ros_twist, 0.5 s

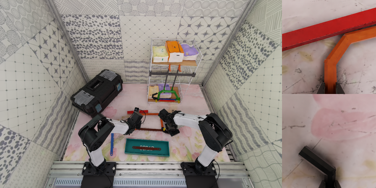R 237 -179 18, 9 -23 -97, -93 -36 0, 12. L 321 92 17, 63 -13 -77, -22 -97 -1, 15. Camera -119 62 894, 63 -1 -78, 0 -100 1

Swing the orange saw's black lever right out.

right_twist: {linear: {x: 0.006, y: -0.005, z: 0.025}, angular: {x: -0.02, y: -0.03, z: 0.09}}
right_gripper: {position: 0.032}
left_twist: {linear: {x: 0.001, y: -0.004, z: 0.001}, angular: {x: -0.02, y: 0.01, z: -0.01}}
left_gripper: {position: 0.040}
